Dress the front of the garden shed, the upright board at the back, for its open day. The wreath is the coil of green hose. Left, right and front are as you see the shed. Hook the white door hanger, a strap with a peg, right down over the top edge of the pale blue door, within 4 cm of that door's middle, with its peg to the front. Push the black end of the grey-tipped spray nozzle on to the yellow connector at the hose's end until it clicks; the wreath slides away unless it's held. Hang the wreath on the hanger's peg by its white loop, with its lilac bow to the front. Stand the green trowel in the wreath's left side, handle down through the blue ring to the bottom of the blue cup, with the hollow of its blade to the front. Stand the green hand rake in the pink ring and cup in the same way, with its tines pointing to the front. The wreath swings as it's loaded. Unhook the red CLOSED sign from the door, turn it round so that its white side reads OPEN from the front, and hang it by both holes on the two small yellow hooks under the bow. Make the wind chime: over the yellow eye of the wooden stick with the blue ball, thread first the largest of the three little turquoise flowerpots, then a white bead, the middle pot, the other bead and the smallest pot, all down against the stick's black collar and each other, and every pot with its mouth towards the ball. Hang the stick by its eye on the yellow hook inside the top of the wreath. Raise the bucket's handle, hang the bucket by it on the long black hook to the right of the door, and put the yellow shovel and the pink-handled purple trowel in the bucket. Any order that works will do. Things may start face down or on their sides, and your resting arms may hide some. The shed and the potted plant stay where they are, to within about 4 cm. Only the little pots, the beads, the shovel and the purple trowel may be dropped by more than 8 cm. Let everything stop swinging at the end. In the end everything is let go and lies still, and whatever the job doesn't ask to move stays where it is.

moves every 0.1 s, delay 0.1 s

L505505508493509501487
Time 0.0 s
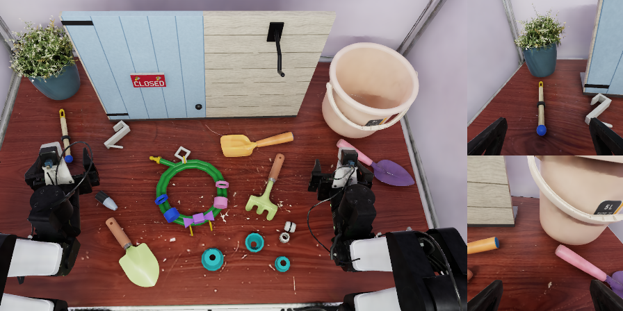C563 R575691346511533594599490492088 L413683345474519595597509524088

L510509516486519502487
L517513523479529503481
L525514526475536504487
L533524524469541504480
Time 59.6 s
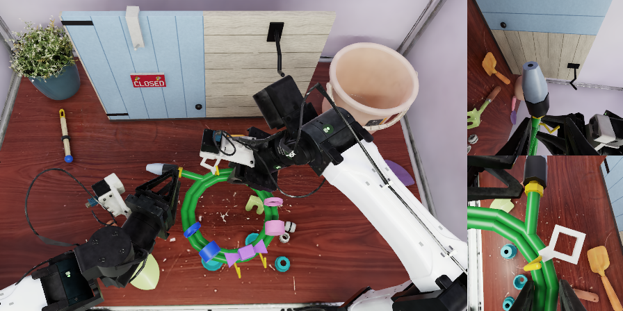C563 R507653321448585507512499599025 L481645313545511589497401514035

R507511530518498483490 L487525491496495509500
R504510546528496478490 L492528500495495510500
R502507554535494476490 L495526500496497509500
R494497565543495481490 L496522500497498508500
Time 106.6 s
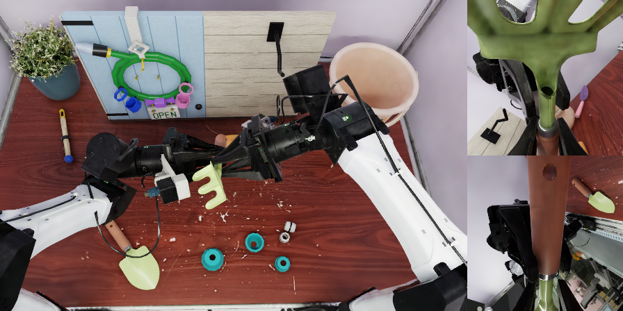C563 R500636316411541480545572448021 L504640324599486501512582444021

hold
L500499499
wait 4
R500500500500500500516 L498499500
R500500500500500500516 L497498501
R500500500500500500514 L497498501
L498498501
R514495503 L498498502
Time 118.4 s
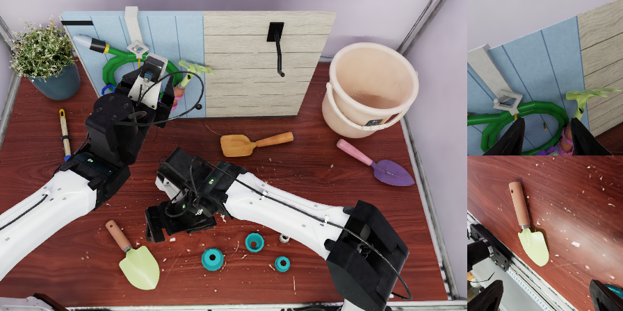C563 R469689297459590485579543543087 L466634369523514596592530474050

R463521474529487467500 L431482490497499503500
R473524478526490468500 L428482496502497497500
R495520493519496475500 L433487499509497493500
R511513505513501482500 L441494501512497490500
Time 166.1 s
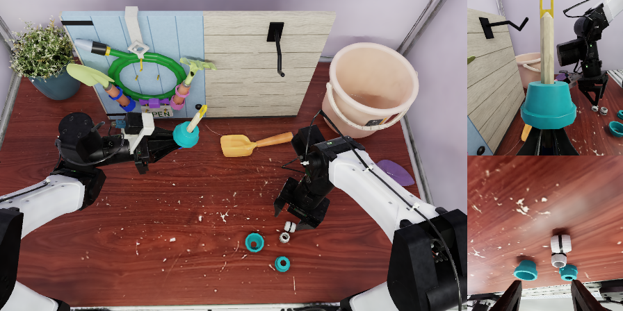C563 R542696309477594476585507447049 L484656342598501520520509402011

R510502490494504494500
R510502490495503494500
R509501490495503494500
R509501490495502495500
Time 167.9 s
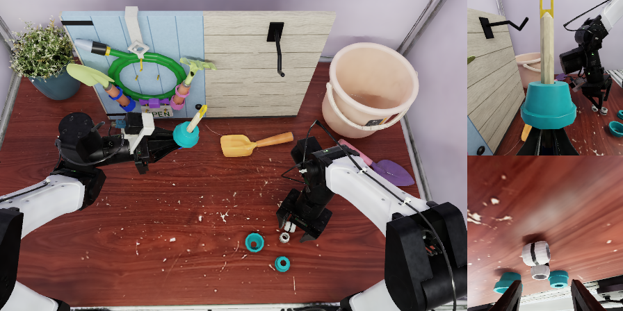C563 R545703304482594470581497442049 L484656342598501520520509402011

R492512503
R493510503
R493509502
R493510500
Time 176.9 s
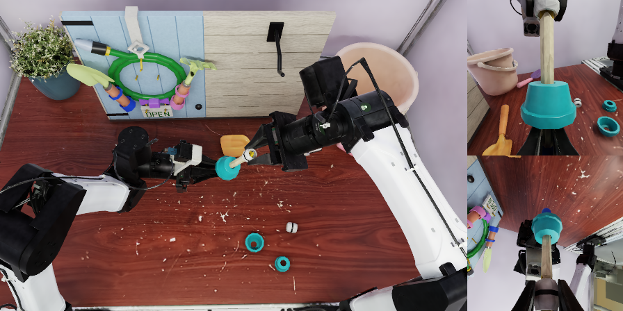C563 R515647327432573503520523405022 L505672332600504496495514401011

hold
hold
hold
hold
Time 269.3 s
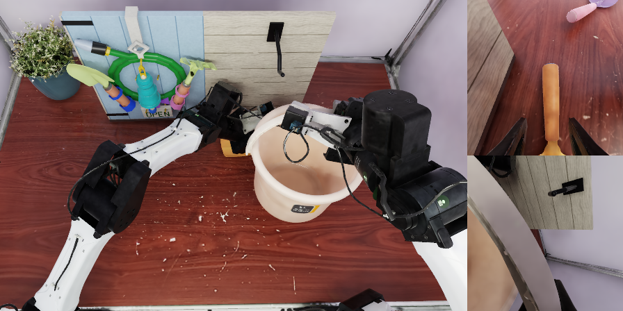C563 R551621339495553585522418552013 L533701370577561518521503402045

L508526497497499503500
L506527497497499504500
L505525498497499503500
L504523498497499503500
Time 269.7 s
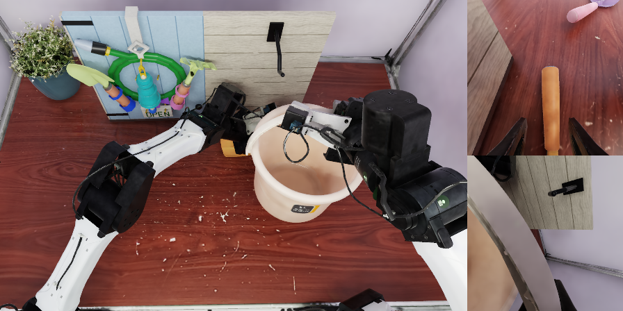C563 R551621339495553585522418552013 L535703370577561518521502402045

L503521497497499503500
L503520497497499503500
L503520497497499503481
L503520497497499503481
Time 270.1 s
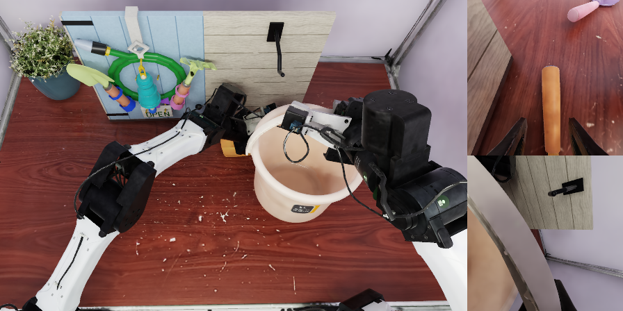C563 R551621339495553585522418552013 L535704370577561518521502402037

L502519497497499503490
L500513497498499502500
L500505499
L500498501
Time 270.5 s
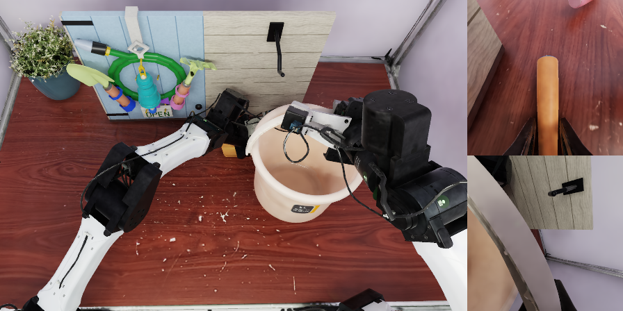C563 R551621339495553585522418552013 L535709369575564517522500402027

L500497501500500500473
L500497501500500500473
L500497501501500500482
L500497501501500499482
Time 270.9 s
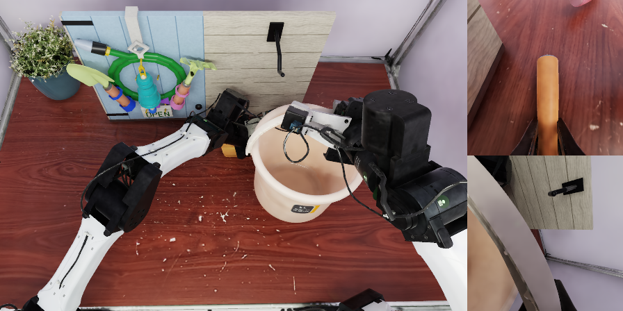C563 R551621339495553585522418552013 L535709369575564517522500402019

L500497501501500499482
L500497501
L500497501
L500497501
L500497501
L500498501
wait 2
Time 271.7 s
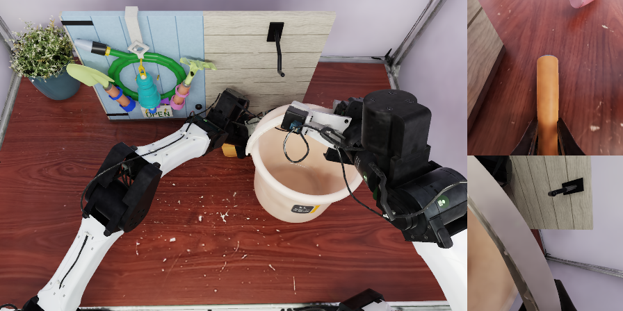C563 R551621339495553585522418552013 L535709369575564517522500402019

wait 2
L500498500
L500498499
L500498499
hold
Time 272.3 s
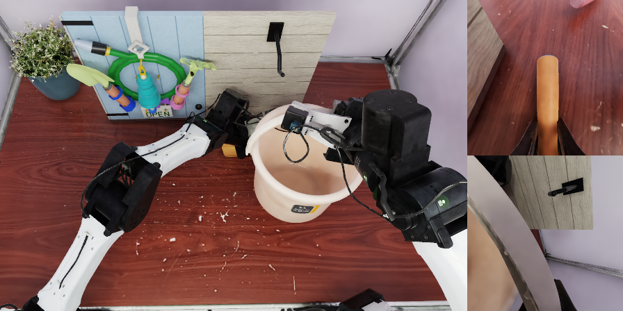C563 R551621339495553585522418552013 L535709369575563517522501402019

L499486496
L499474491
L490468487498499501490
L483462485498498501490
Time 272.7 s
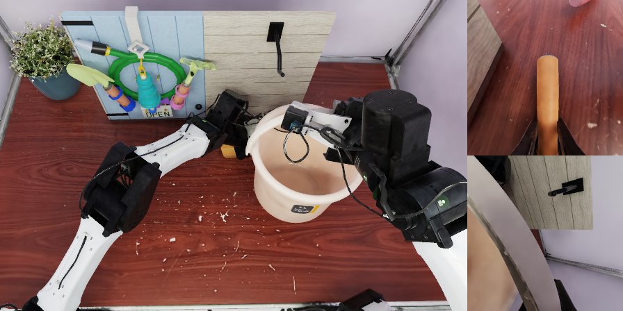C563 R551621339495553585522418552013 L534708367574565516522499403019

L466466479499495500490
L451475474499493500490
L440483468502493499490
L437482474506493497490
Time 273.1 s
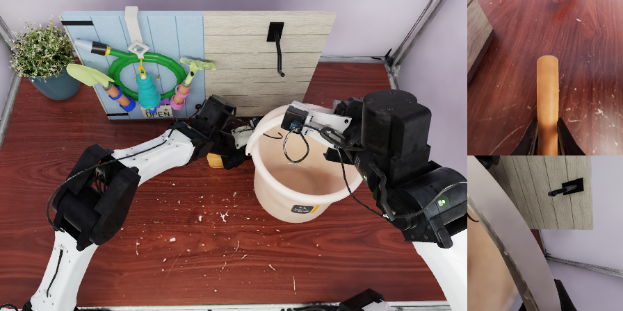C563 R551621339495553585522418552013 L520703354572568515525494404019

R494500509 L438481474510496496490
R488500519 L443479472513499495490
R484499527 L451483466512505494490
R482493531 L457489461509509494490
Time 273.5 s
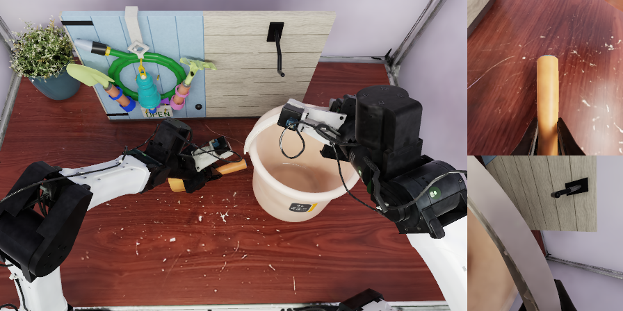C563 R550624342495555583521419555013 L500702342571568520531496405019

R483485530505501502490 L472499469506510495490
R482481528506501502490 L484507477504509496490
R483482525506501502490 L497511490503507496490
R484485523505500501490 L501513497503506496490
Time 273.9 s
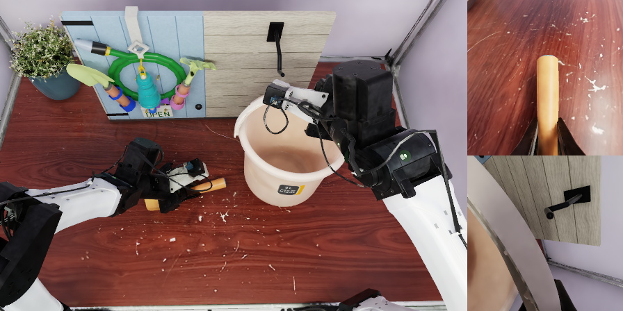C563 R545625352496556583522419555013 L489704331573566518526498403019

R488487518504500501490 L503512502503504497490
R490487515504500500490 L502515501501503498490
R492487508503500501490 L502512499
R494487504503500501490 L502507499
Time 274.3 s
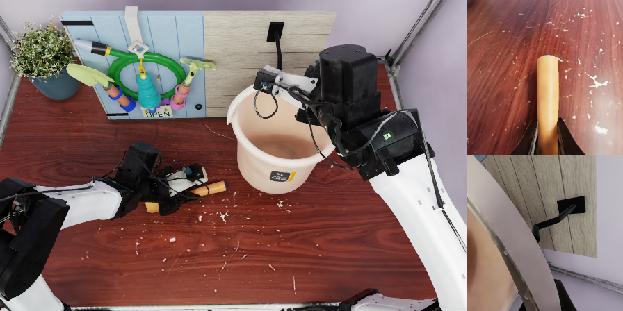C563 R542625359496555584522419554013 L489707331574564518523501403019

R495488501503500501490 L501505499
R495489500503499500490 L501505499
R495490500 L501506498
R495490500 L501506498
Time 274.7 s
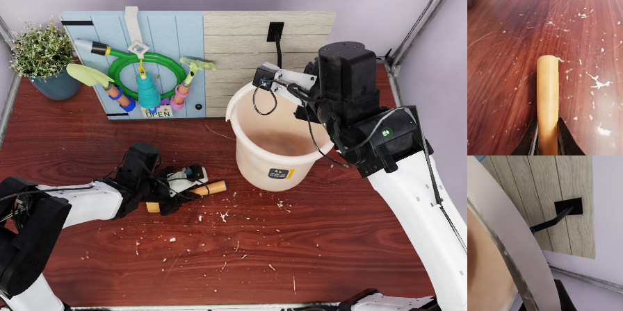C563 R542624359496554584523419554013 L490707331575564518523501403019

R496490500 L500505498
R498493500 L500502500
R500497501
hold
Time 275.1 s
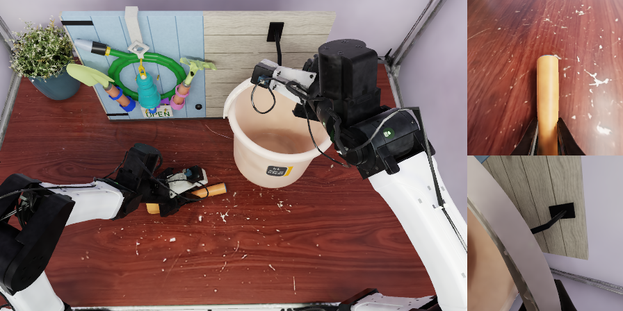C563 R541621359495552585523418552013 L489709330575564517522500402019

hold
hold
hold
hold
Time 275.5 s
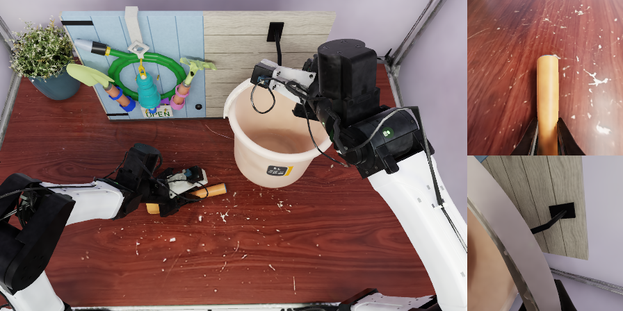C563 R541621359495552585523418552013 L489709330576564516521500402019

hold
hold
hold
hold
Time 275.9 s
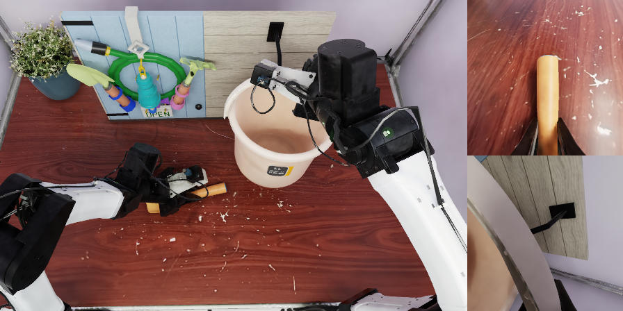C563 R541621359495552585522417552013 L490708331576563517521500402019

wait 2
R501501508498499501490
R502503516495498501490
R501505522493496502490
R502511522490495502490
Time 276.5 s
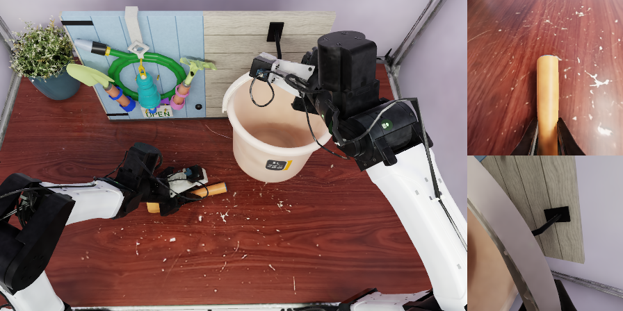C563 R540619364494552585523418552013 L490708331576563517521500402019

R501518516489495501490
R499522511489494501490
R498525503491495501490
R499525499493496500490
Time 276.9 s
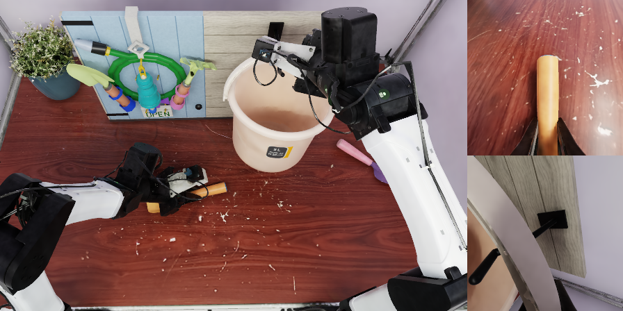C563 R540622371491557582522421557013 L490708331576563517521500402019

R500520497494497500490
R501521497495498500490
R501519498496499501490
R502521499496499500490
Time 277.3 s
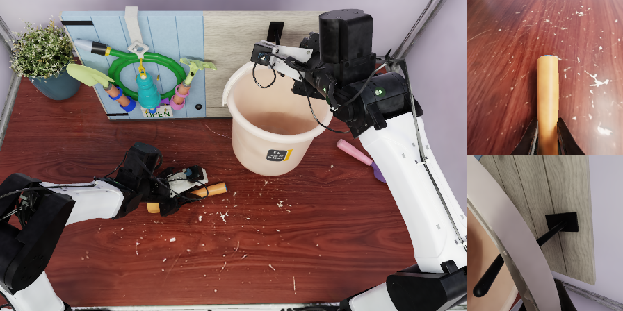C563 R540626371490559580521422559013 L490708331576563516521500402019

R502517498497499501490
R502514499
R502514499
R503511498
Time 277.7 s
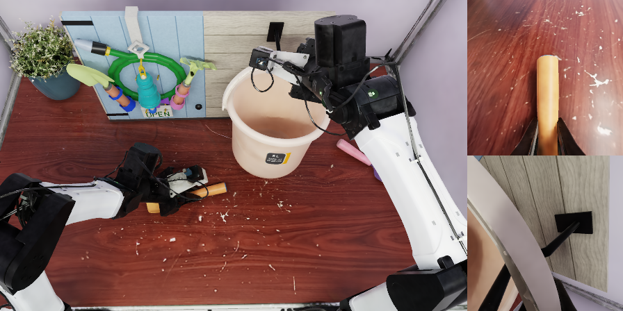C563 R540629371490560579521423561013 L490708331576563516521500402019

R503508497
R503505496
R502505495
R502506495
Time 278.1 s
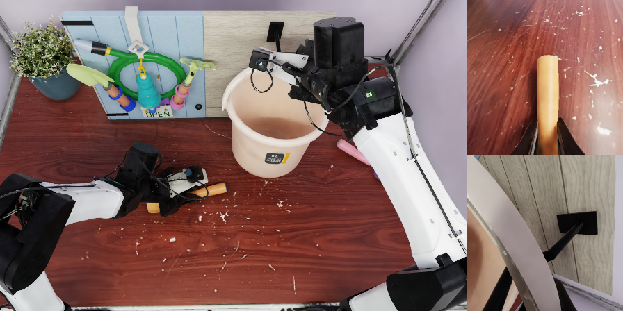C563 R540631372490560580521423560013 L490708331576563516521500402019

R503504494
R502498495
R501495496
R500496496
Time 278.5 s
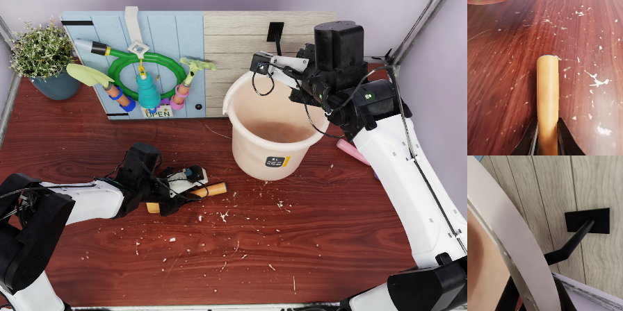C563 R540632372489561578521424562013 L490708331576563516521500402019

R500499498
R500502499
R500504500
R500504500
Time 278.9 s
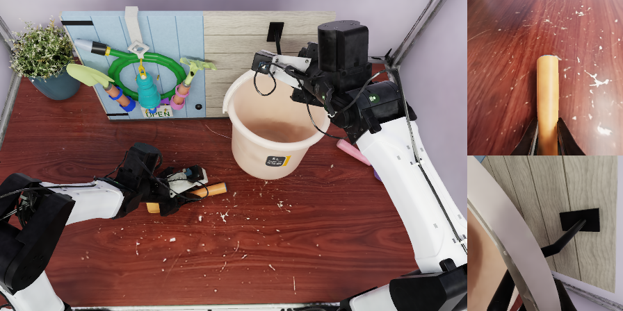C563 R540631371489560579521424561013 L490708331576563516521500402019

R500504500
R500504500
R500504500
R500503500
R500503500
R500503500
R500502501
R500502501
R500502501499500499528
R500501501500500500528
R500501501500500500521
hold
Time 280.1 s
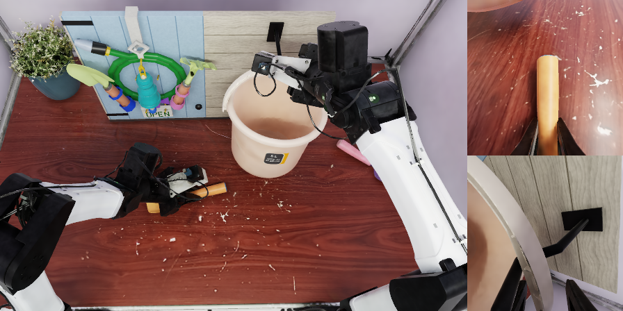C563 R540631371489560579521424561039 L490708331576563516521500402019

hold
R500502500
R500502500
R500502500
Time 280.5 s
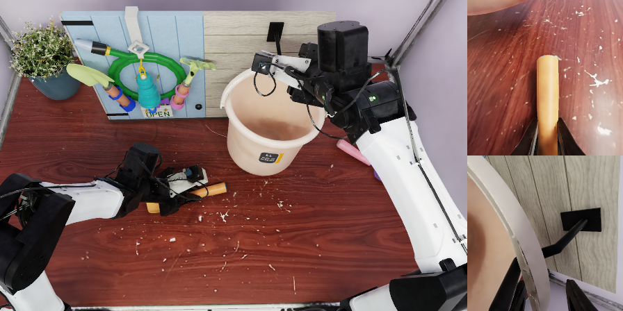C563 R540631371488560579521424561039 L490708331576563516521500402019

R500502500
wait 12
R501491487 L500500500500500500514
R501481473 L500500499500500500514
R510473459499503499500 L500500499500500500512
R519463449500506499500
R540466445499514499500 L487489497
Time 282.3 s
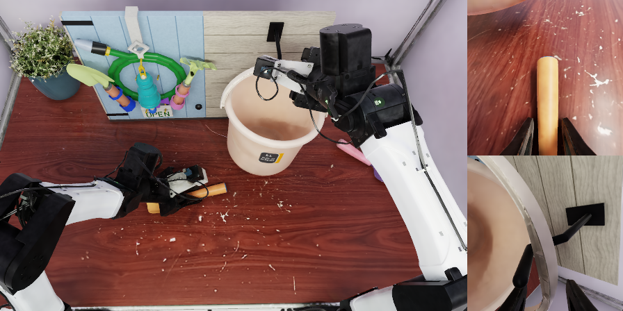C563 R543628364490562578522425563039 L490708331576563516521500402031

R558476446497521499500 L474479494
R572499452492526500500 L472468493497500506500
R580518457488529501500 L480461490494502511500
R577541469483527503500 L496465490488503524506
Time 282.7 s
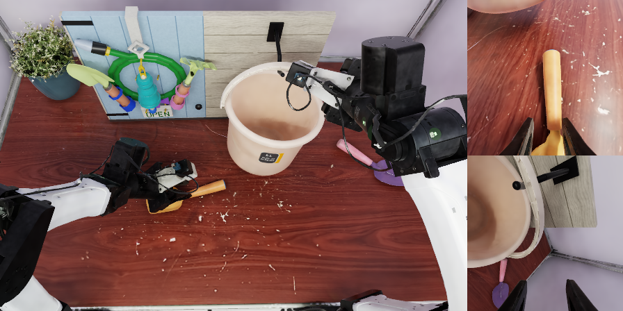C563 R558621351503563578534426558039 L483703333573566519525501403031

R569555479479523506500 L503473493484502535506
R558563493478517509505 L503490486484501545507
R548567502478512512505 L495510479483500552500
R537573510477507513500 L482531469483498553507
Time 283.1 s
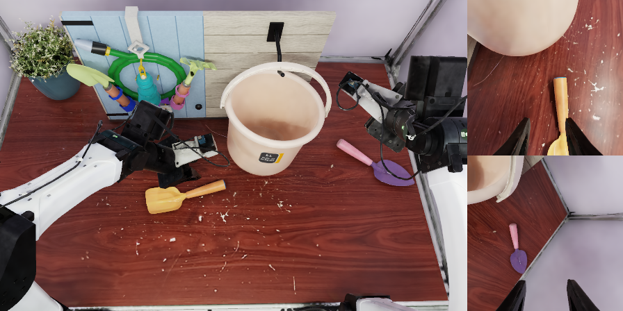C563 R585639347520578559556441559043 L491687338550585514521504402040

R531575514476503513500 L476535467486498550505
R524576515475499511500 L472524472490498536500
R521575514474497509500 L475512481494498523500
R513573514471494505500 L480504488496497513500
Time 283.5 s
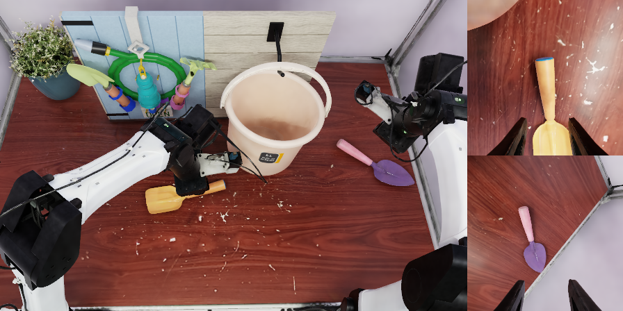C563 R597666353513593533566467567043 L489696331516599504518501402045

R507571512469491502500 L487501493498498508500
R500568506466487497500 L492500495498498505500
R496567498463485492500 L494500495498499503500
R494542491472487493500 L496500496
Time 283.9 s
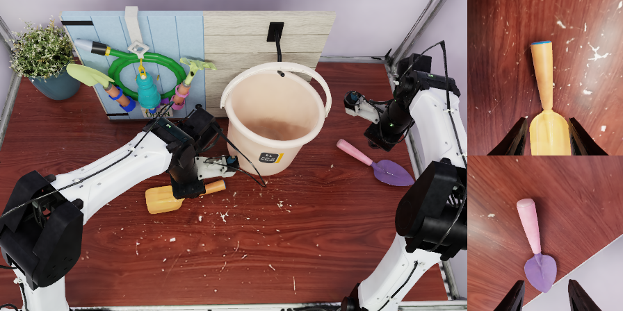C563 R600691360512599504561489578043 L486695331511599504520501402045

R494517486482490495500 L498501496
R498496483489495497500 L499501497
R501489486493496498500
R500490489495497499500
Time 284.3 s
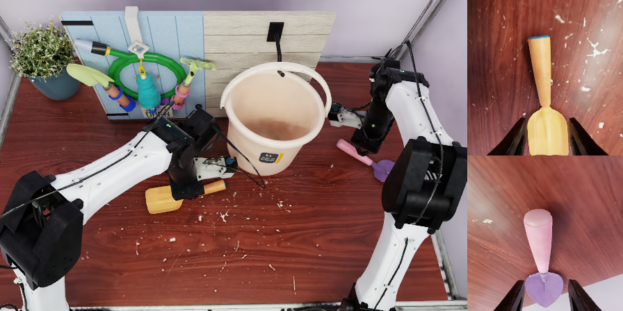C563 R598697360516599494556496583043 L486696330510599503521500402045

R499493488495497499500
R499494490495498500500
R499494493497498500500
R499495496
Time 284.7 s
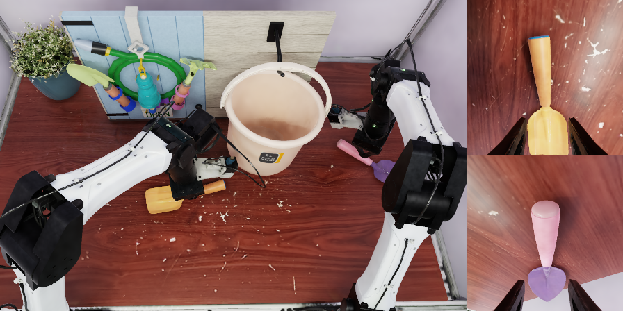C563 R598696358516598491554499584043 L486696330510599503521500402045

R499497498
R500498499
R500498500
hold
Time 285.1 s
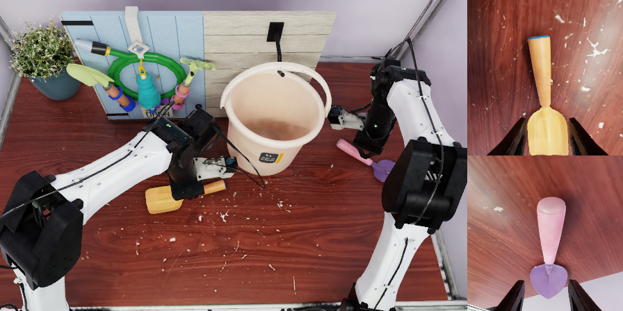C563 R598696357516598489554500584043 L485696330510599502521500402045

hold
hold
hold
hold
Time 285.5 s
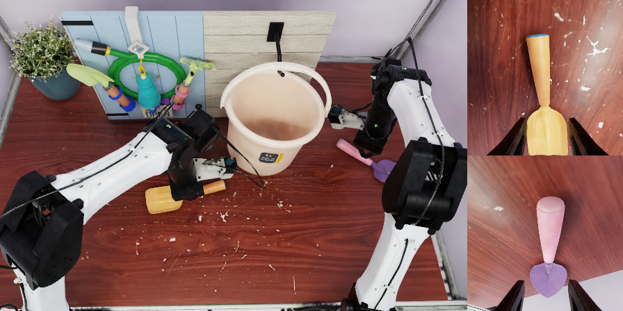C563 R598695357516598490554499584043 L485696330510600502521500402045

hold
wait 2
L500509503501497500500
L500518506501495500500
L500520507501494500500
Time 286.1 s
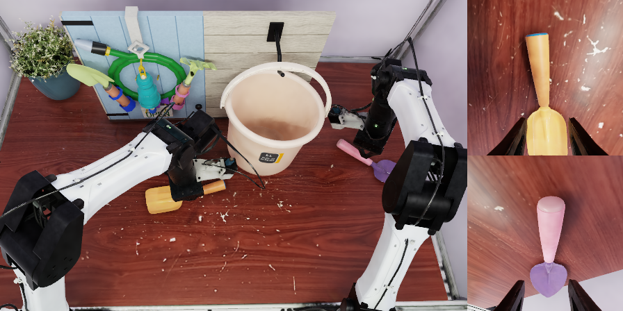C563 R598695357516598490554499584043 L485698329509600502522500402045

L503521509501495500500
L503522509501496500500
L502522508501496500500
L501517506501497500500
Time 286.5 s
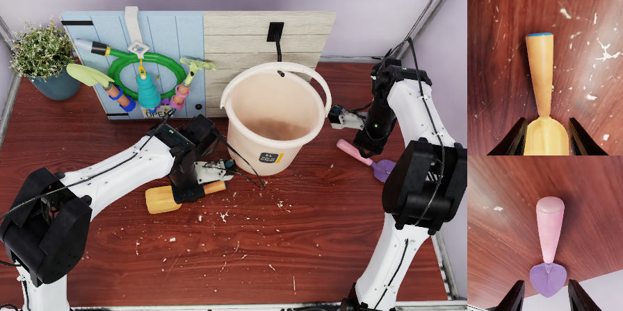C563 R598695357516598491554499584043 L485703330509600502525500403045

L502514506
L503513506
L502515505
L502515504
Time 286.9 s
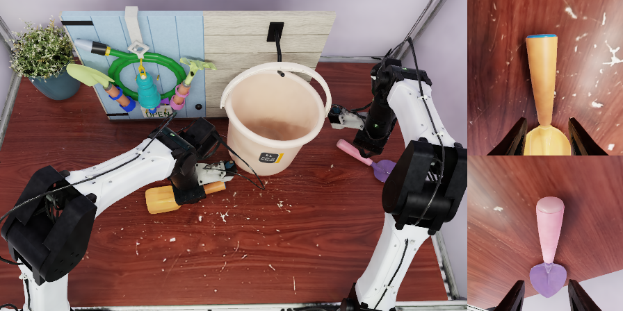C563 R598695357516598490554499584043 L486705330510599503526500403045

L501515503
L502514504
L501512503
L501510503
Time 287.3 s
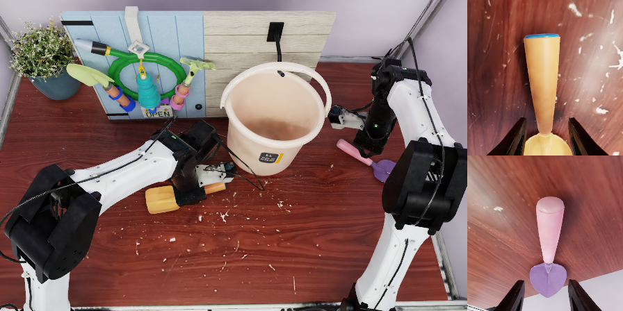C563 R598695357516598490554499584043 L486707330510599503526500403045

L501508503
L501507503
L500507503500499501480
L500506502500500501480
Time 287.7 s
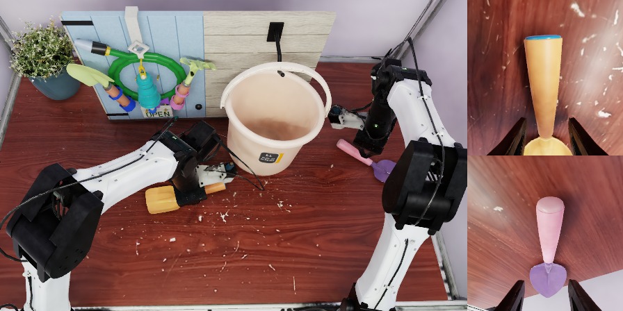C563 R598695357516598490554499584043 L486708331510599503526500404036

L500503502501500501490
L501500502
L500499502
hold
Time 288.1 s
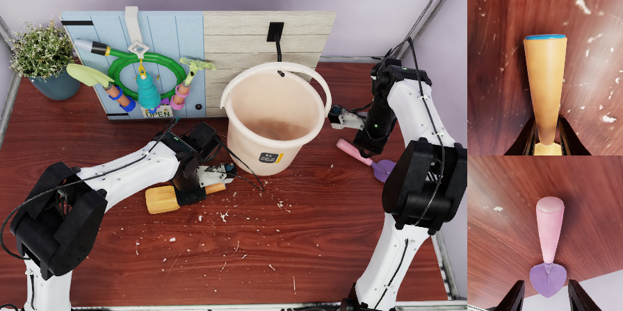C563 R598695357516598490554499584043 L486709331509600503527501404026

L500499501500500500474
L500499501500500500474
L501499500500500500482
L501499500500500500483
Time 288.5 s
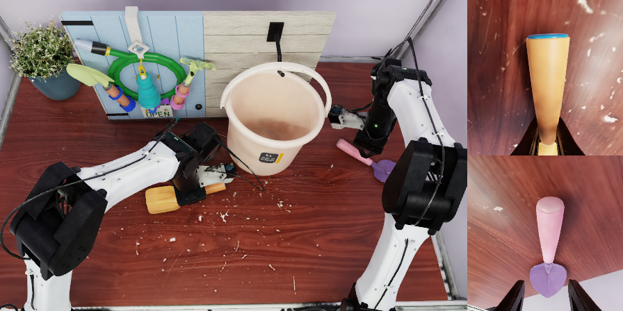C563 R598695357516598491554499584043 L486709331509600503527501404018

L501499500500500500483
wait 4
L500484500
L500468500
L500454496502500501490
L498446491504500502490
L498439479511501504490
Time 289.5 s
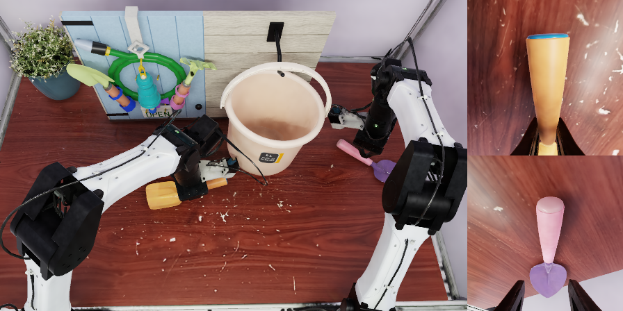C563 R598695357516598491554499584043 L487702332507600504527502404018

L500433470517501506490
L508423468526501503490
L510420470532499500490
L515421479535495493490
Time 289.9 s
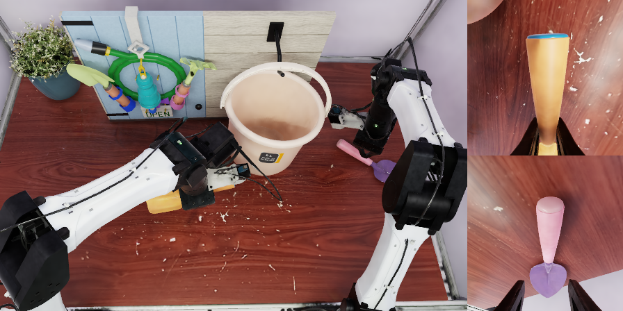C563 R598695357516598491554499584043 L492681322506597524522522405018

L519422490536492487490
L526423501533490479490
L534420508532490473490
L542414513529490466490
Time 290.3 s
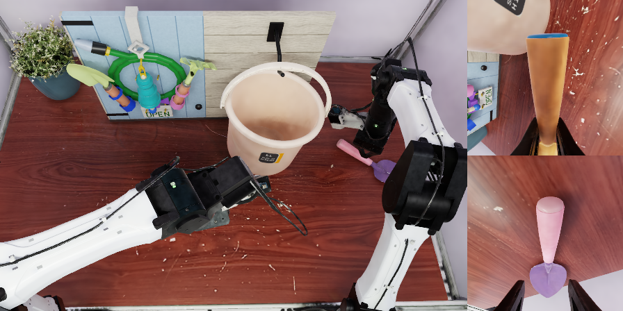C563 R598695357516598491554499584043 L501662316516584551528546416018

L547406515528491461490
L549402518526491456490
L549399520524492453490
L548399527523492450490
